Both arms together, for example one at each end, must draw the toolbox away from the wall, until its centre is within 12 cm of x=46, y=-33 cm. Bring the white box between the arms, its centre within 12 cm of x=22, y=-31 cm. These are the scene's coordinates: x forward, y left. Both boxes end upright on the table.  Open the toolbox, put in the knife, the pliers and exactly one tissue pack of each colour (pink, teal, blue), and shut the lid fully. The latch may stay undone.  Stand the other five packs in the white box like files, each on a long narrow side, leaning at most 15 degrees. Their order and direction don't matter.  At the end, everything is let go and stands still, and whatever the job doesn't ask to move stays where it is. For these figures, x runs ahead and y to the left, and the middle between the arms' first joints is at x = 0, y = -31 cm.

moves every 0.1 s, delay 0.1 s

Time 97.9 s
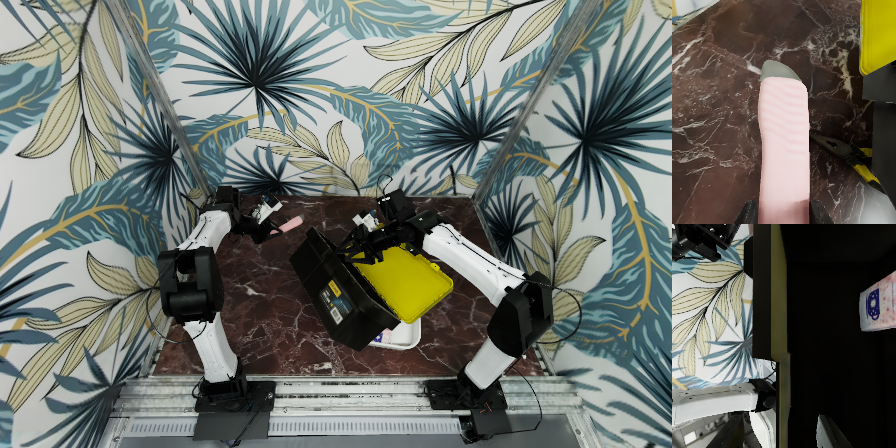C551 R506657350418558499558581495041 L458680397567565537558487420027

R503496500
R502497500
R501498500
hold
hold
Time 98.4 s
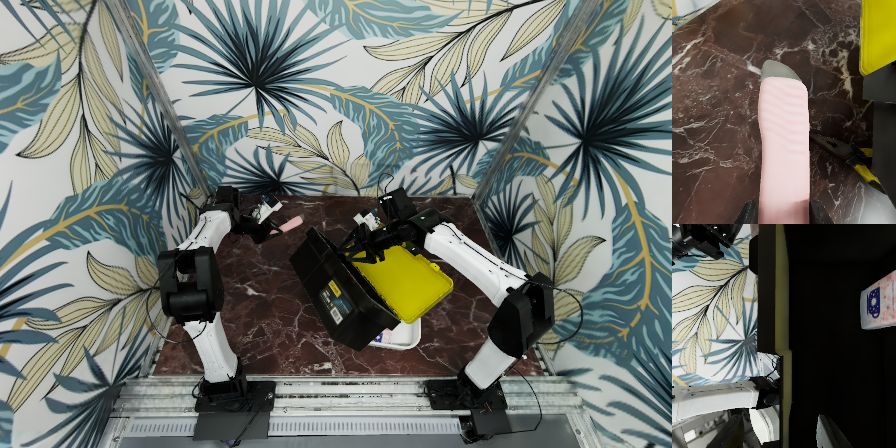C551 R507656350418558498558582496041 L458680397567564537558487419027

hold
hold
R491505504501502501494
R482510508501504501494
R476515507501504501500
R472524503499503499500
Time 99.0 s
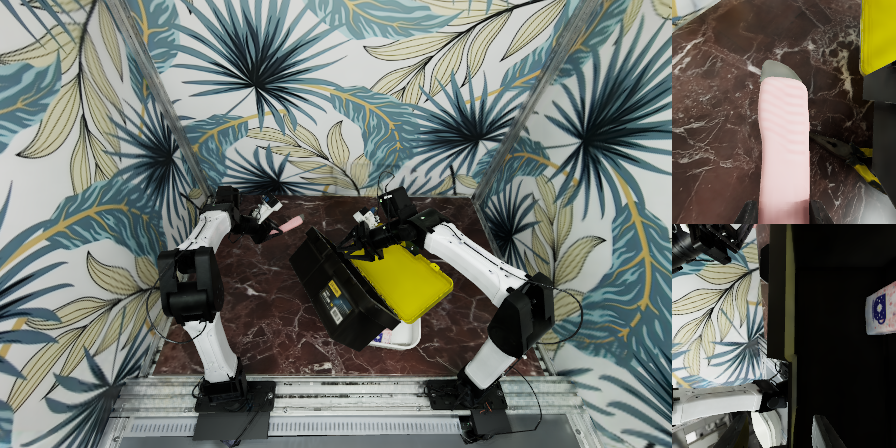C551 R504654352417555501555583498035 L458680397567564537558487419027

R477530498497501497500
R482532496495500496500
R490530499495501496500
R494526501496502496500
R496523502497502496500
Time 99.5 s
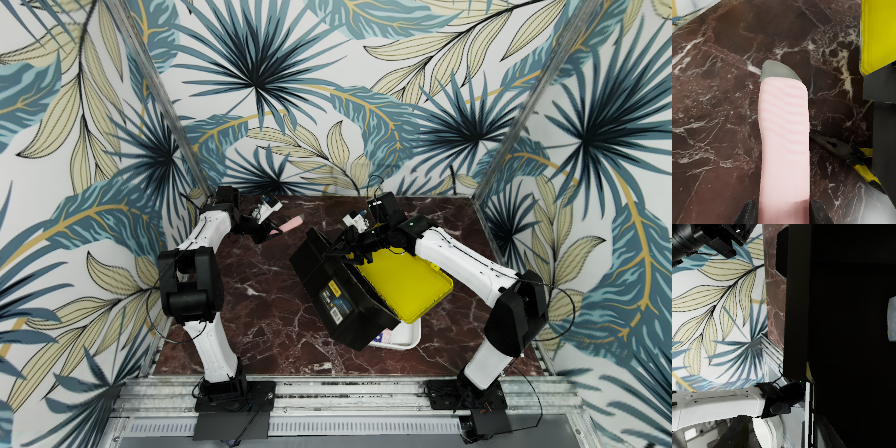C551 R499657349416555499555584498035 L458680397567564537558487419027

R496523502497502496500
R496523502497502496500
R496523502497502496500
R497520501497502496500
R498513501498501497500
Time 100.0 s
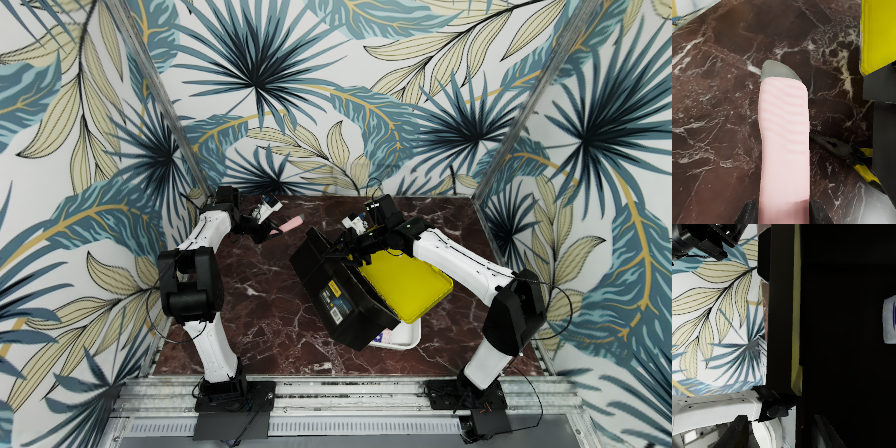C551 R498660350417556499556583496035 L458680397567564537558487419027

R499504501
hold
hold
R500499500500500500465
R500499500500500500465
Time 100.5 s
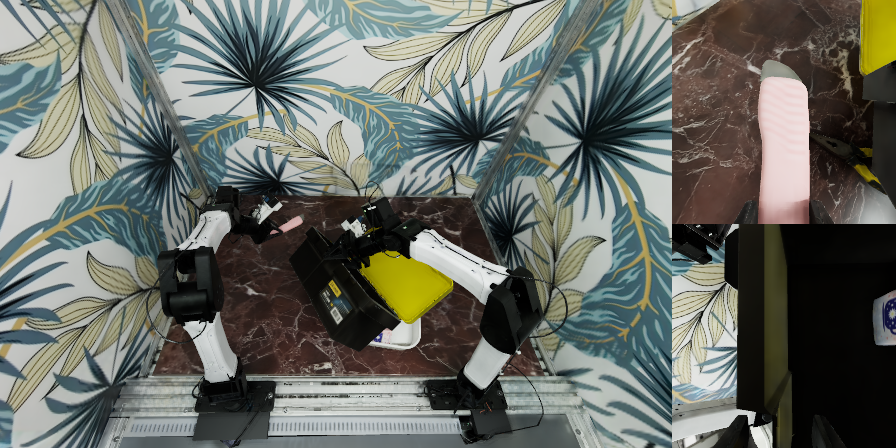C551 R497662350418557499557582496026 L458680397567564537558487420027

R504504499498501498484
R504506499498501498484
R504506498498500498484
R504506498498500498490
R504505498
R503505498
R503505497
R502505497
R502504498
R502504498
R502504498
R501504497
R501504498
R501504498
R502504498
R502504498
R501504498
R501504497
R502501497499499497490
R503498496500498496490
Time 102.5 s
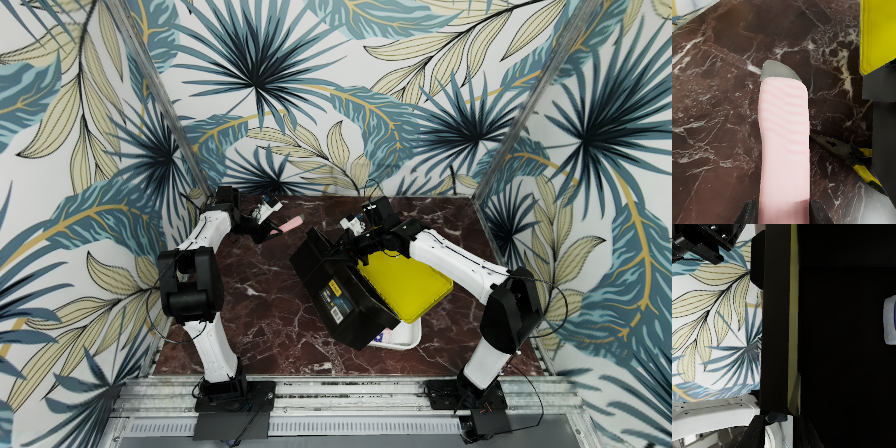C551 R497661350417556500556583497017 L458680397567565537558487420027

R502494497501497496490
R500489501502498497490
R498484504503498499490
R496479506504498500490
R495475506505499501490
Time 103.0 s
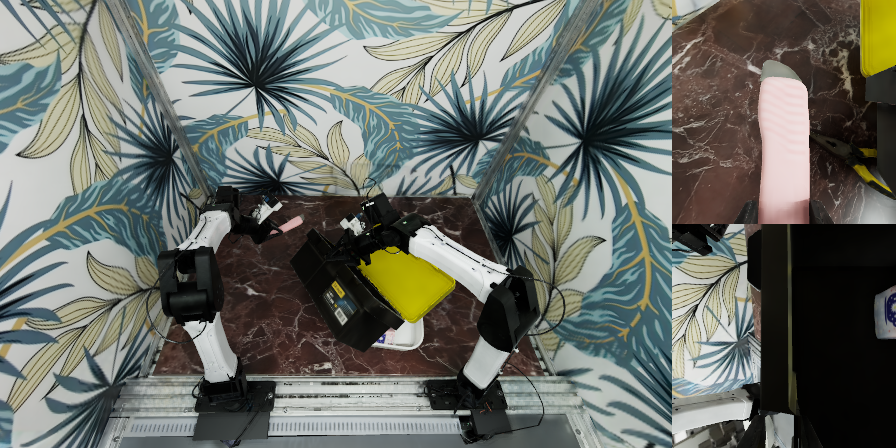C551 R498661349421561496561579499016 L458680397567565537558487420027

R494470507506499502490
R492465509507499505490
R490458511508500507490
R490459510508501508490
R491460509508502508490
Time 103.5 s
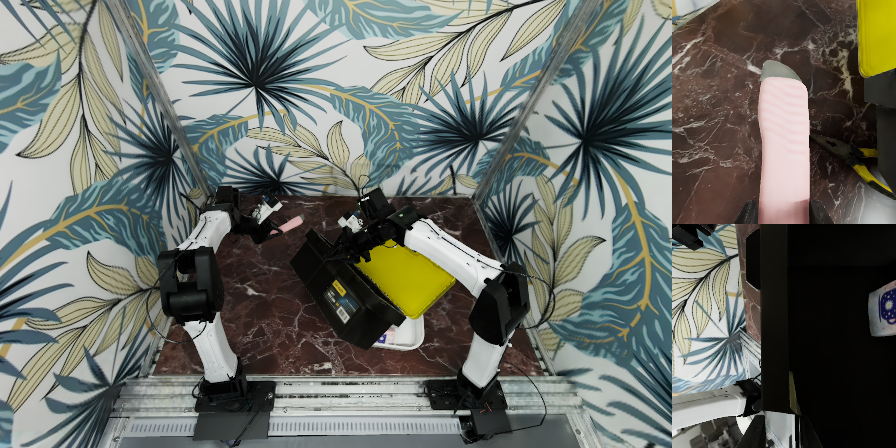C551 R498661350424564494564576500016 L458680397567565537558487420027

R491460509509502509490
R491460509509502509490
R491460509509502509490
R491460509509502509490
R491462509509502510490
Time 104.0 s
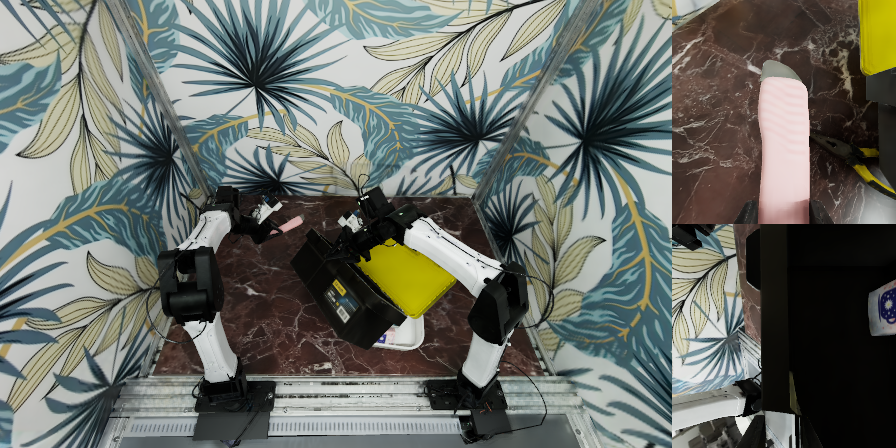C551 R498660350425565494566575500016 L458680397567565537558487420027

R490465508508500510490
R491470505508499510490
R492474504508498509490
R494480501506498508490
R496484499504498506490
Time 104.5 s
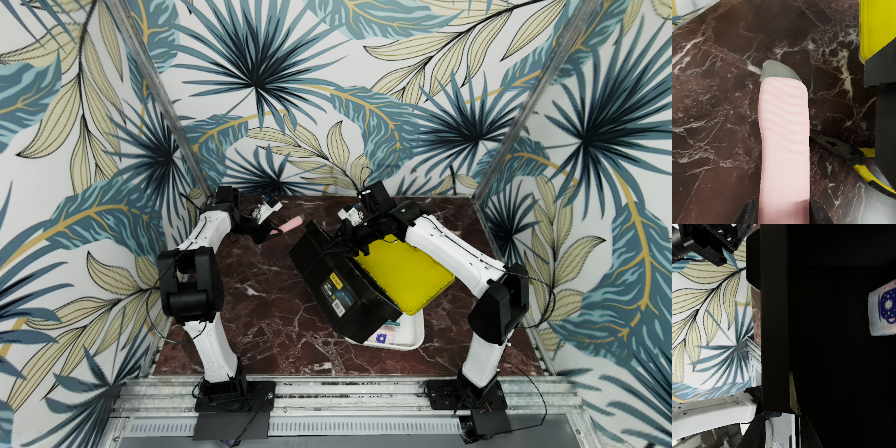C551 R496655353422563499563578501016 L458680397567565537558487420027

R498486497503498505490
R498491497502498503490
R499496498
hold
R500502501
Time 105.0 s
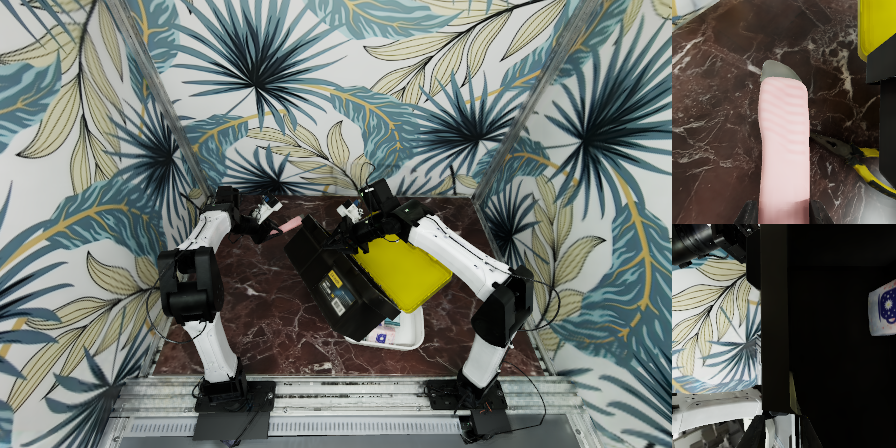C551 R496651352419559499559581504016 L458680397567565537558487420027

R500502502
R500502502
R500502502
R500502501
R500502501
R500502501
R500502501
R500502501
R500502501
R500503501
R500503501
R507508498502495494490
R513513495505489489490
R515514497508486487490
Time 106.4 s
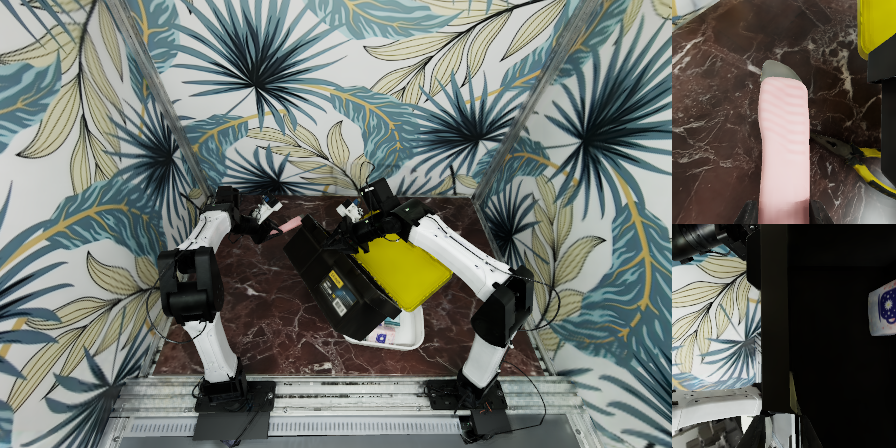C551 R496650351420560498559580508016 L458680397567565537558487420027

R516517499509486487490
R516520501509486486490
R517521503509487486490
R518520505510486487490
R518520506512486488490
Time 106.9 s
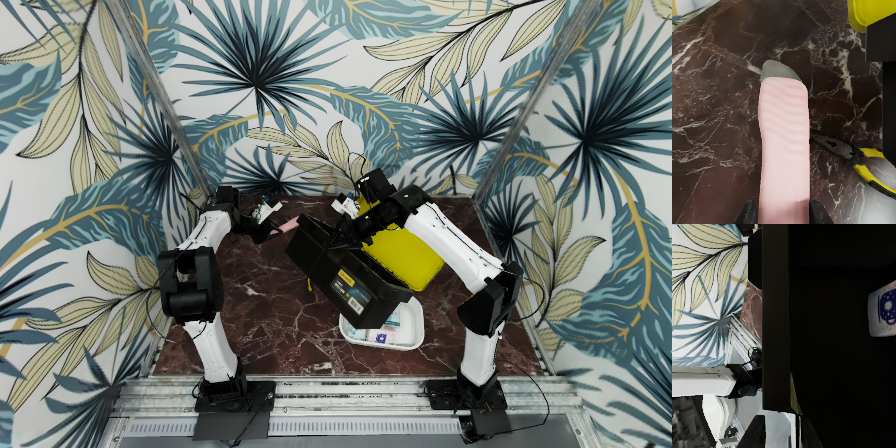C551 R499649351427568493562571533016 L458680397567565537558487420027

R519520506513485490490
R519520507514484490490
R519521508515483491490
R519522509516482492490
R520523509516482492490
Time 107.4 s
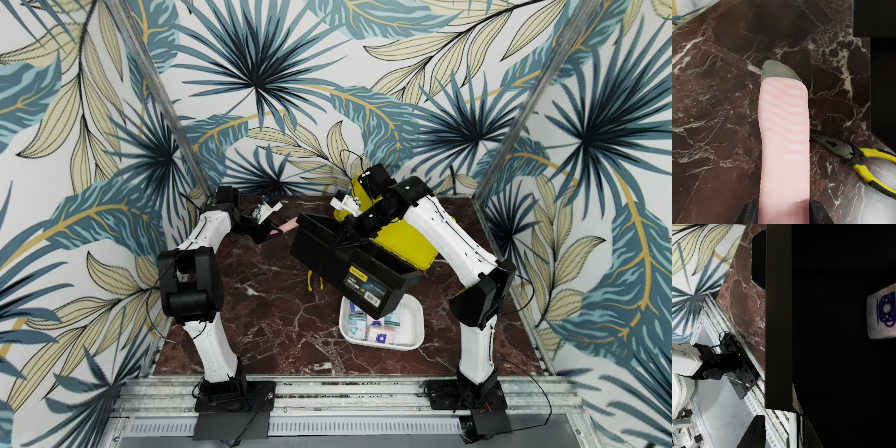C551 R504651353431572492558562553016 L458680397567565537558487420027

R521524509516482492490
R521523511517482492490
R521523511518481492490
R521524512518481493490
R521525513518480493490
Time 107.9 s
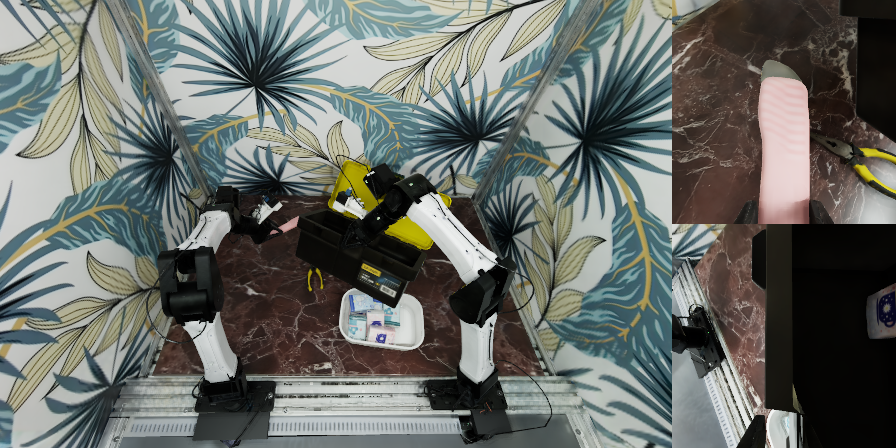C551 R510654355435575492547549574016 L458680397567565537558487420027

R522527514518480493490
R523530514518480492490
R525534514517479492490
R527535514516479492490
R529535515516478492490
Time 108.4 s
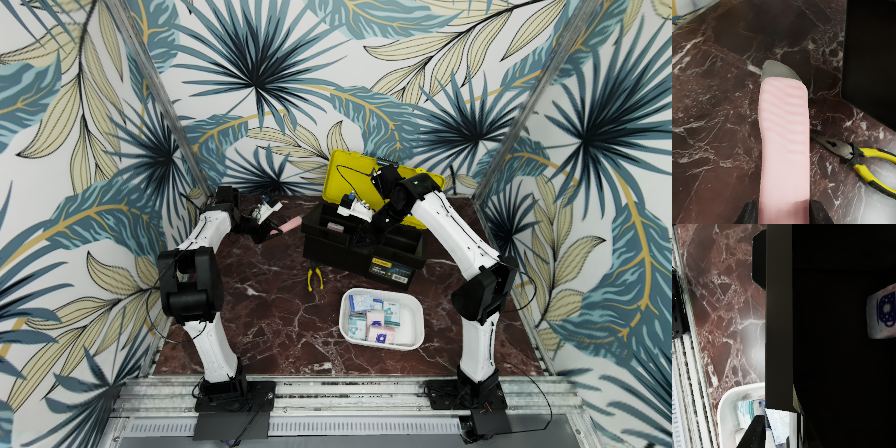C551 R517659359438578493531532589016 L458680397567565537558487420027

R530535516517478493490
R531536518517478493490
R531537518516478493490
R528534520516480495490
R525533520515482496490
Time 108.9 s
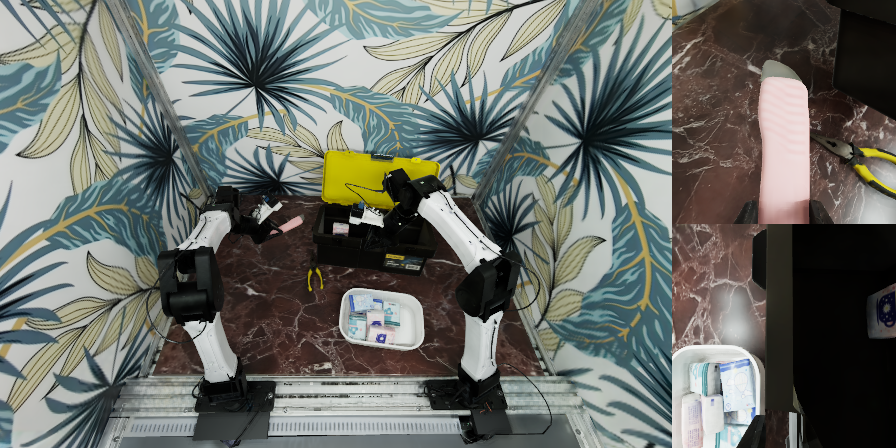C551 R528667364443582493513517598016 L458680397567565537558487420027

R521534519513484497490
R519533517512487497490
R517532516511488498490
R516531516510489498490
R516529515510490499490
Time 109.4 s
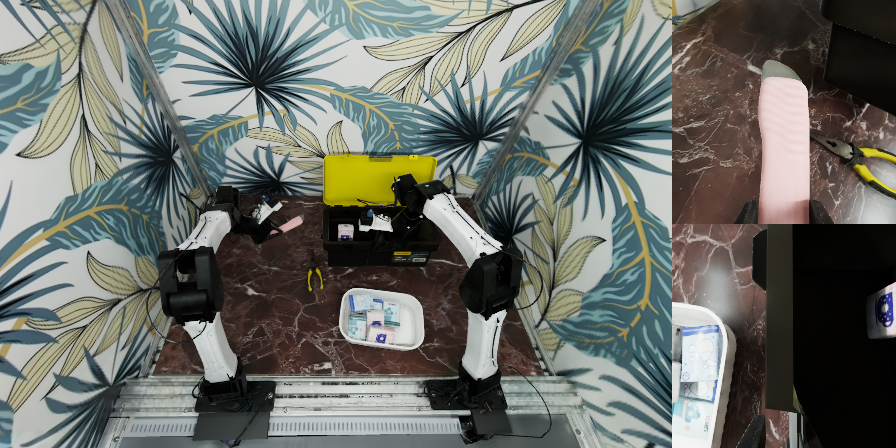C551 R536676369446584494500508600016 L458680397567565537558487420027

R516528516510491499490
R516528511506493499490
R516525507503495498490
R511520505503495499490
R506517504502495499490
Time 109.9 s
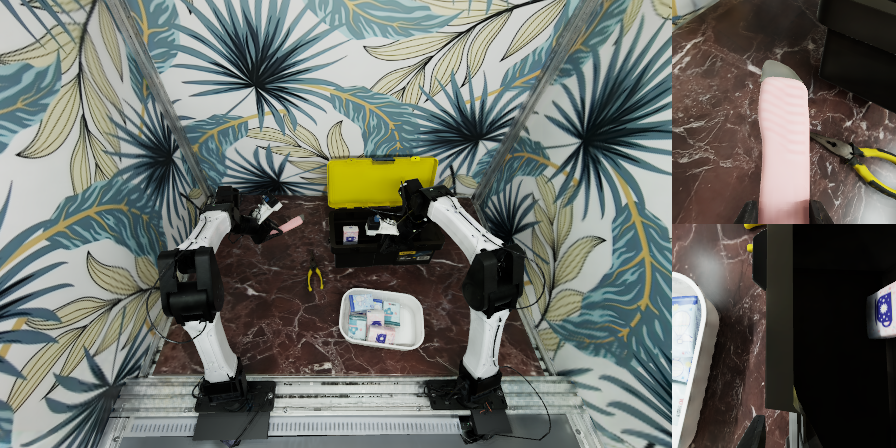C551 R542682372447585495497504600016 L458680397567565537558487420027

R503515503502495499490
R502514502502496499490
R502513502502496500490
R502512502502496500490
R501510502502497500490
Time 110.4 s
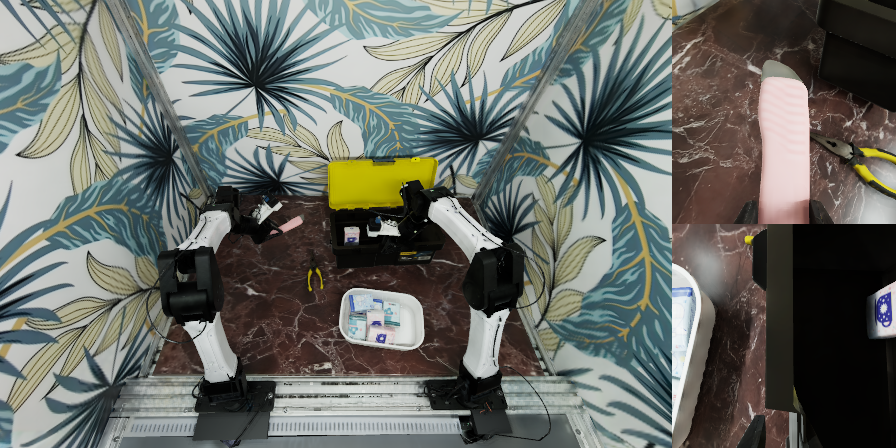C551 R543684372447585495495503600016 L458680397567565537558487420027

R501507502
R501504502
R501501501
hold
hold
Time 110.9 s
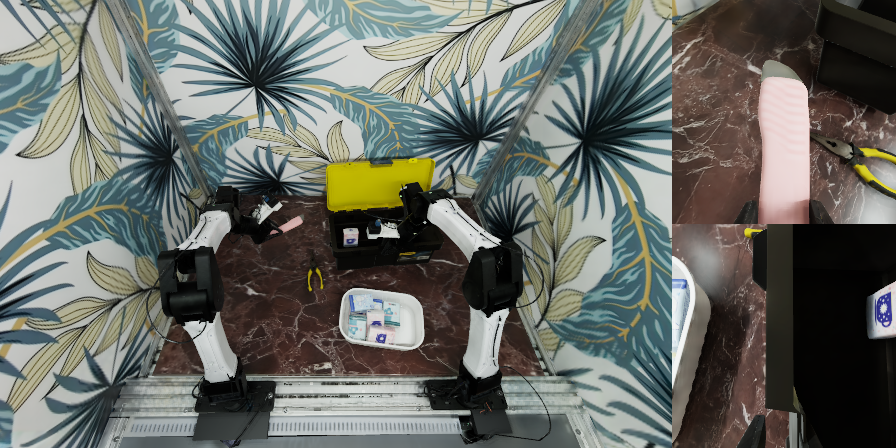C551 R543686373447585495492501600016 L458680397567565537558487420027

hold
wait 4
R499503503502500500490
R498507506505500501490
R498510506505500501490
R498510505505500501490
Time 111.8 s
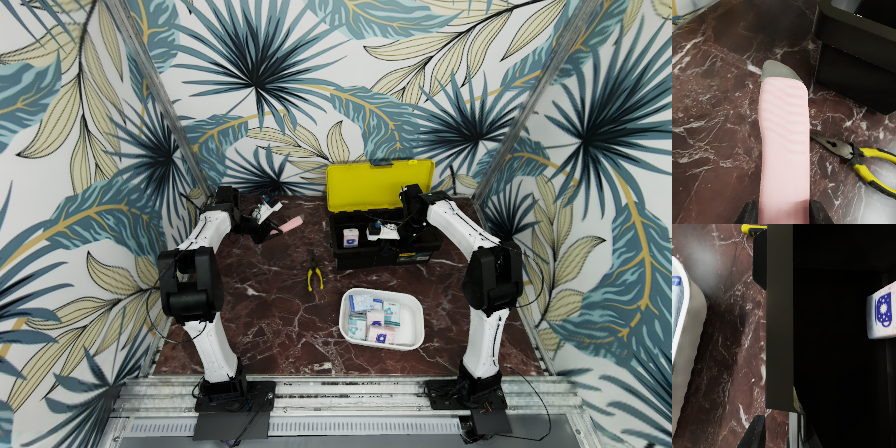C551 R543688373447585496492500600016 L458680397567565537558487420027

R500508500503500499490
R502510493500501498490
R503508491
R504506491497501498490
R504505492496502498519
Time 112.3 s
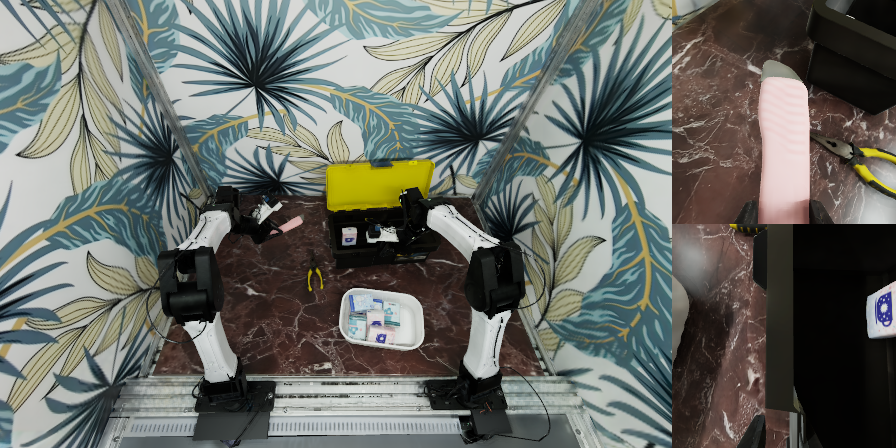C551 R543691375446584500492494599016 L458680397567565537558487420027

R504505492496502498519
R503505491495502498516
R505509483490503496500
R506512482489503496500
R507512482489503496500
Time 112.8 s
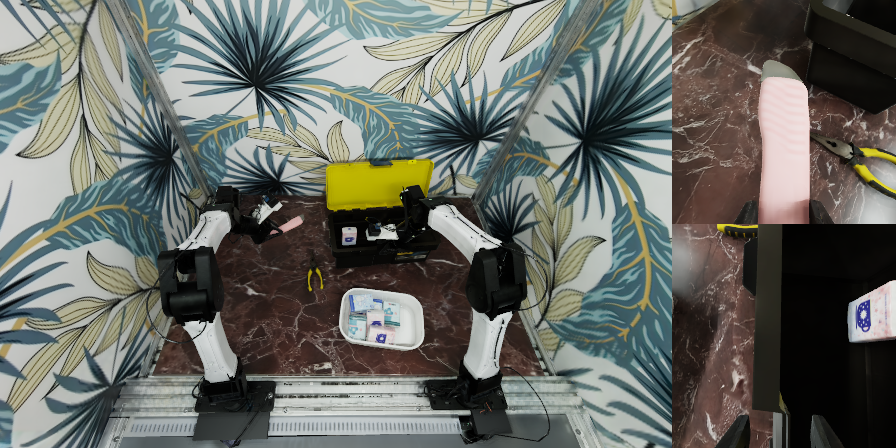C551 R542689378444583505491488599034 L458680397567565537558487420027

R506509486491503496500
R505506489493502497500
R504504493495501498500
R503503496497501498500
R501503499
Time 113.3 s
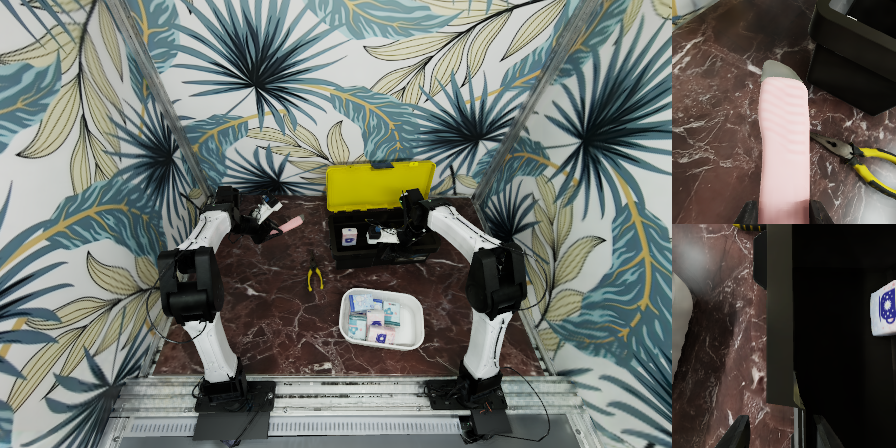C551 R543691374446584500493496600034 L458680397567565537558487420027

R500502500
R500501502
R500501502
R499501502
R499501502
R499501502
R499501502
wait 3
R499501501500499500525
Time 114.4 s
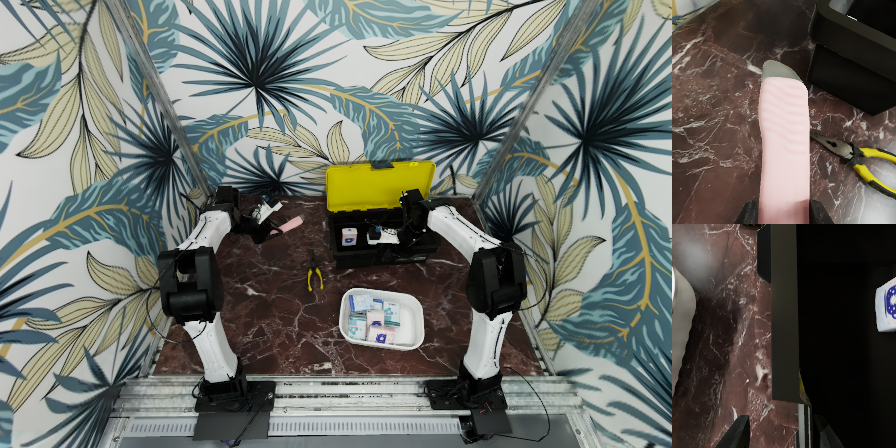C551 R544691373447585499493497600034 L458680397567565537558487420027

R499501502501499500524
R500500501501499501513
hold
hold
hold
hold
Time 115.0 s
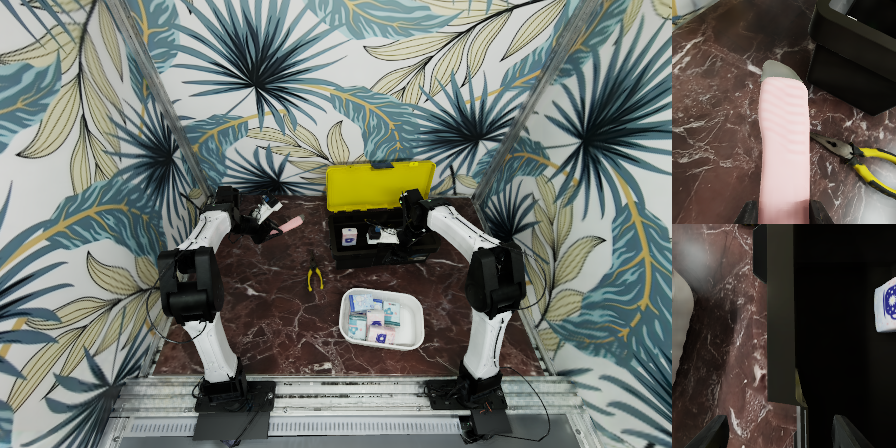C551 R544692374447585499493496600058 L458680397567565537558487420027

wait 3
R499500498
R499500498
R499500498
hold
hold
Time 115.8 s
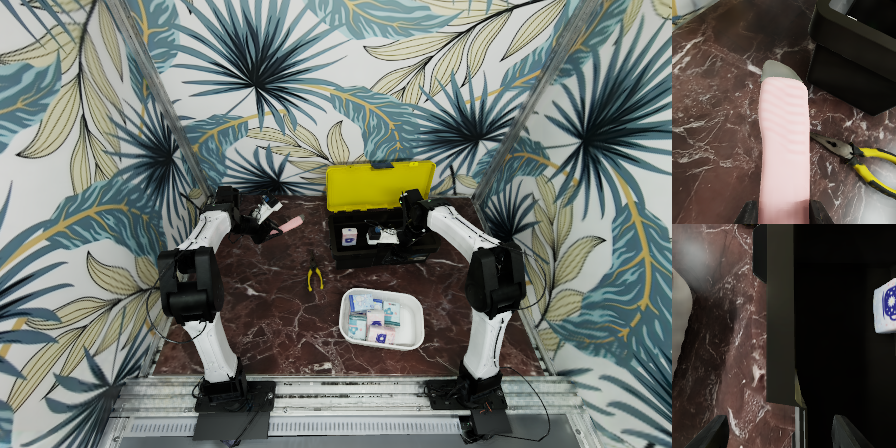C551 R544692374447585499492496600058 L458680397567565537558487420027

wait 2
R505486494497501499500 L512495497501503501490
R511473488494501498500 L524489495502505502490
R514462490495507498500 L542483492503510503490
R515456495498514498500 L557476489504513503490
R515462478496531498500 L563467491507514503490
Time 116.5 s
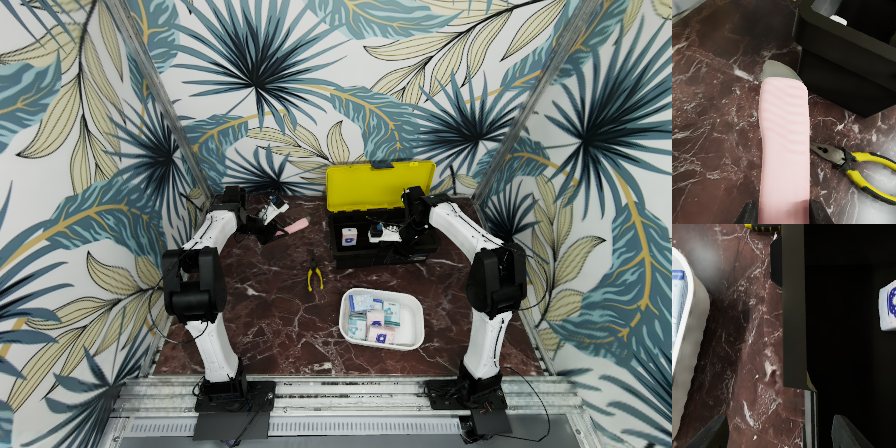C551 R545687371448585497495501600058 L466681396568566533553487416027

R513467462495545498500 L562460494509514502490
R515476438490553495500 L561461499510511502490
R515481430488556494500 L561466502509509502490
R512487437489559495500 L564478506507506501490
R514493445490562495500 L565490512506504501490
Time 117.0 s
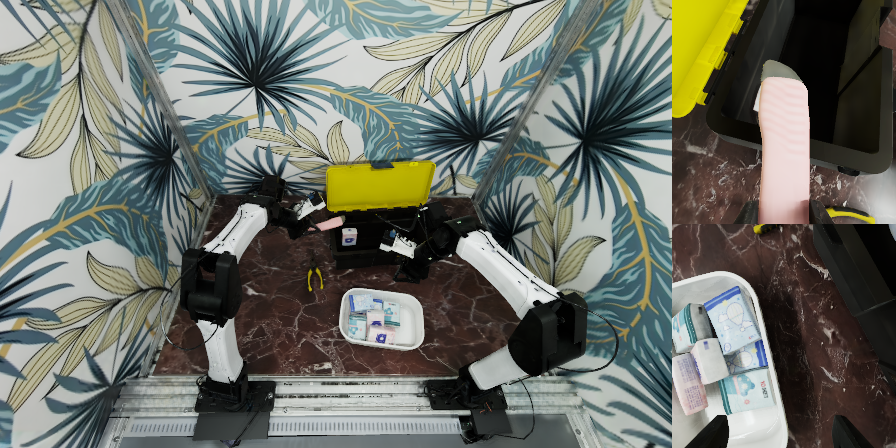C551 R549677345453588511543512590058 L494670392572565525535497406027

R510502468490565497500 L564505515502502501490
R508509486490567499500 L562512516501501502490
R505521506489568500500 L562511518502500501490
R502527516490568500500 L562507519504501500490
R498530523492561501500 L557510519505500499490
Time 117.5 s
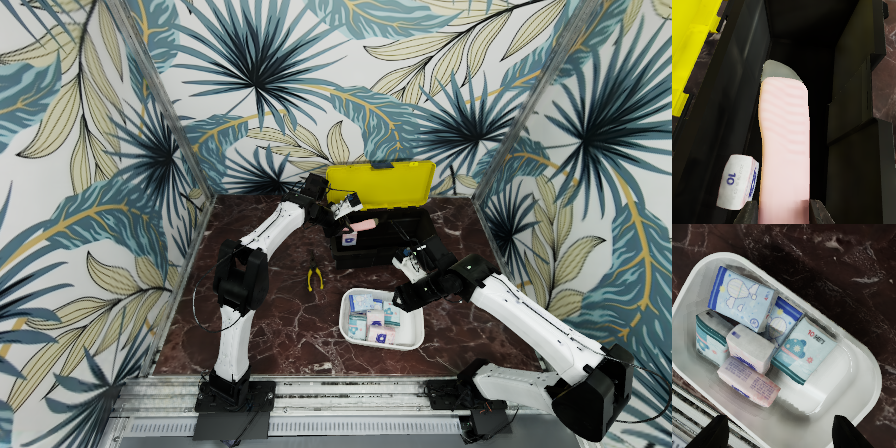C551 R548680327470593521590521538058 L521675395572566519527498404027

R495532527493555501500 L550515519505500499490
R494538526497539501500 L537525515503499500490
R493542523501525501500 L530530515
R499536512502514498500 L525534512501498501490
R504527506502508496500 L525534511501499501490
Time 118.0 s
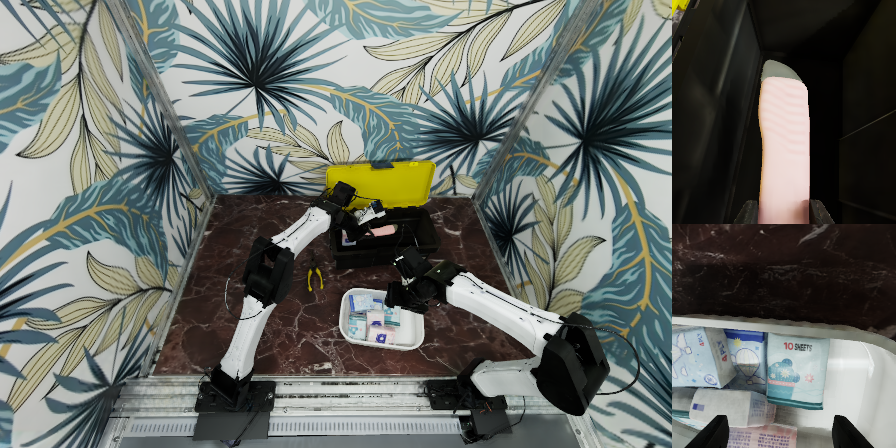C551 R545697330482597519597520487058 L537688398572568516525498403027

R504512508504505497500 L527534510501499501490
R503504510505504498500 L527534508500499502490
R502500511506503498500 L525530507
R502499510505503497500 L523526507501500501490
R503499509505503497500 L518517506
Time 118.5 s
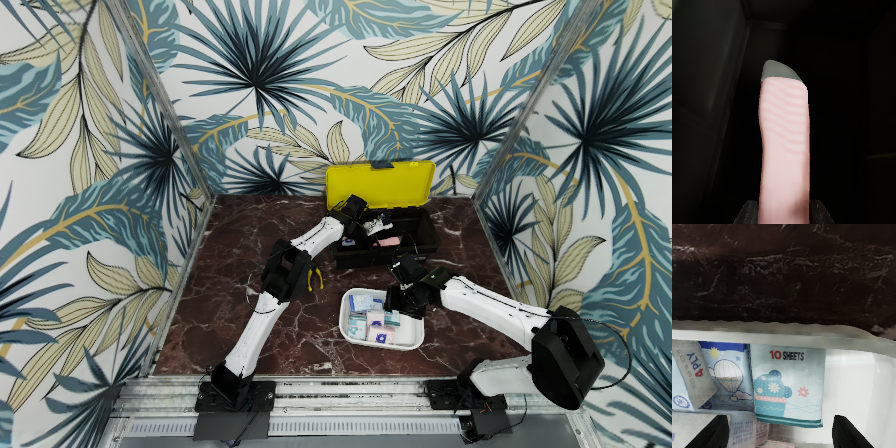C551 R545701330483597518596520483058 L546706399569571513524494403027

R503499509505503497500 L516510507502500499490
R502499508504502497500 L510510502
R502500506503501498500 L506509501
R501500503 L504509500
R500499502 L503509500
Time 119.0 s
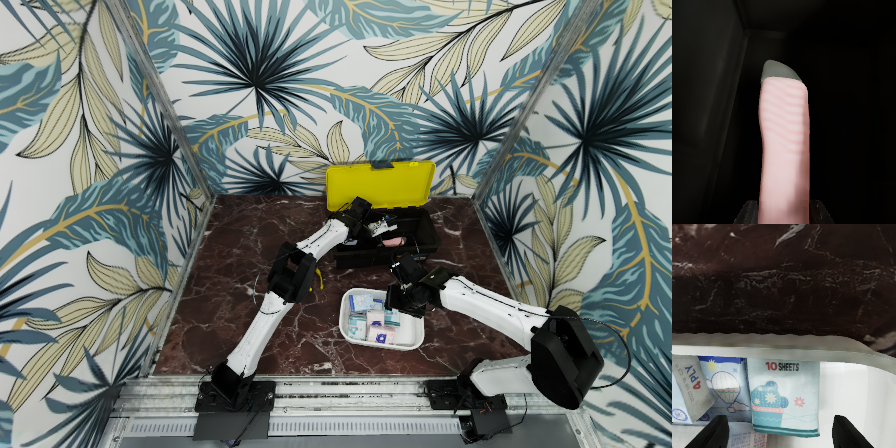C551 R546702332486597521597518481058 L550707401570570514523496403027

L503509500
L503509500
L502509500
L501508499
L499507499
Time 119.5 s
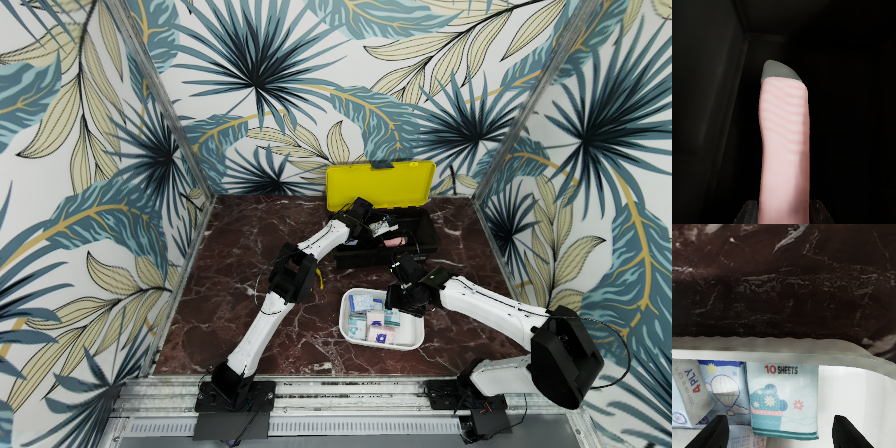C551 R546702332487597522597518481058 L551707401570569515523497403027

L497507499
L496506500
L497506499
L498505498
L498505498
L498505498
L497504499
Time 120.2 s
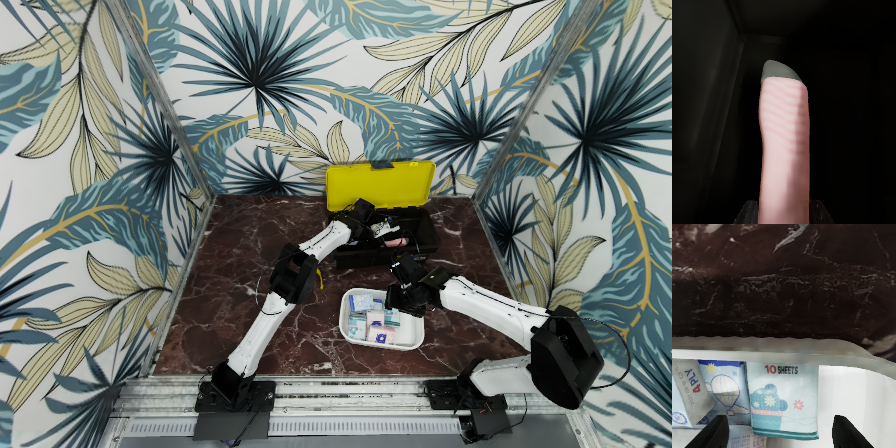C551 R546702332487597522597518481058 L552708400570570514523497403027

L497504499
L497504499
L497504499
L497504499
L497504499
L498504499
L498503499
L498503500
L498503500
L498503500
L498503500
L498503500
L498503500
L498502500
L499502500
L498502500
L499502500
L499502500
L499502500
L499502500
L499502500
L499502500
L499502500
L499502499500500501518
L499502499500500501518
L499502499500500501513
L499502499
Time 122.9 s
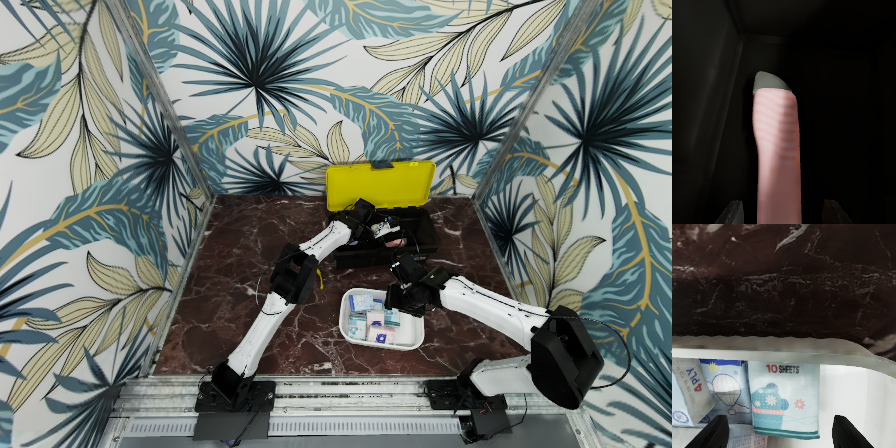C551 R546702332486597522597518481058 L552708400570570514523497403044

L499502499
L499502499
L499502499
L499502499
L493489497501501500500
L488476495502502498500
L479461492502502498500
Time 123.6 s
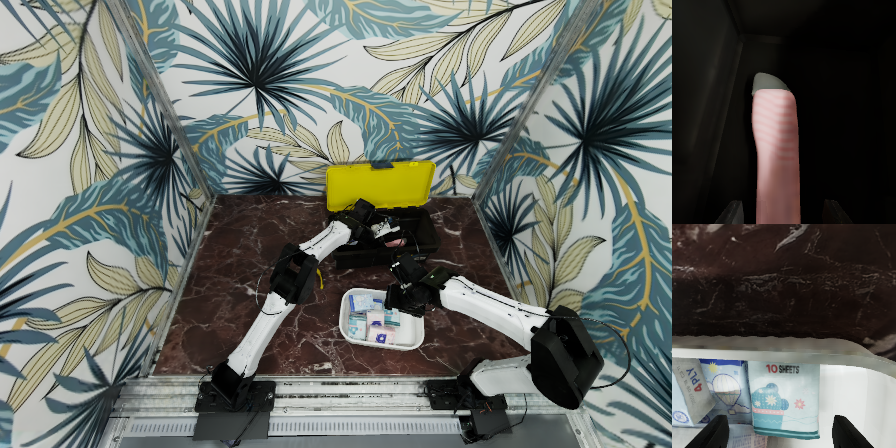C551 R546702332486597522597518481058 L551708400570570514522498403044

L474446490502502497500
L476432490504503495500
L480418489507504493500
L485404495512503490500
L490388502517502487500
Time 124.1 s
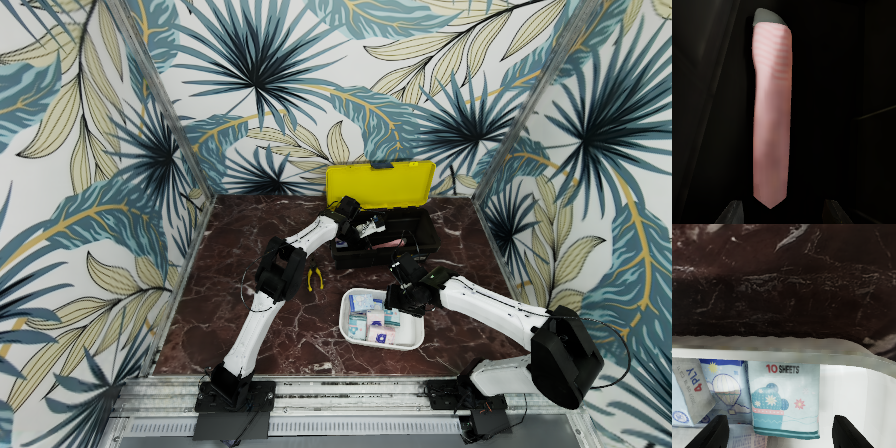C551 R546702332486597522597518481058 L537706396566575508526487404044

L478386508519491488525
L463392511519481489525
L445414499513471493513
L440429488508467495500
L433437485506463497500
